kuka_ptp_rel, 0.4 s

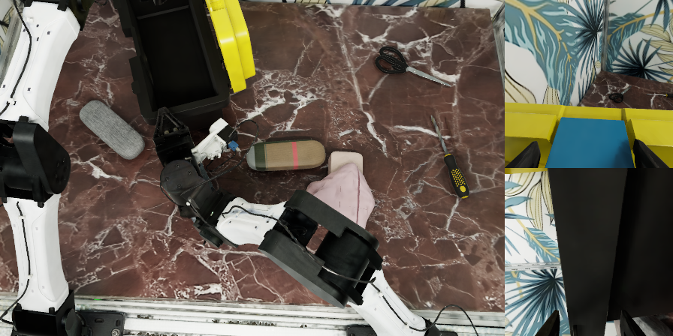R joints 59 131 73 51 36 94, 381 148 115, 91 39 -11, -10 -4 -99, 51. L joints -5 137 137 -20 62 17, 590 108 307, 37 -91 -17, -93 -38 1, 78. Camera 18 -37 891, 34 2 -94, 5 -100 -1

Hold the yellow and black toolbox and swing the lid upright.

R: PTP_REL {A1 0.40, A2 -0.04, A3 0.02, A4 -0.13, A5 0.37, A6 0.05}
R: GRIP(51.8)
L: PTP_REL {A1 -0.05, A2 -0.04, A3 -0.05, A4 0.11, A5 -0.05, A6 -0.03}
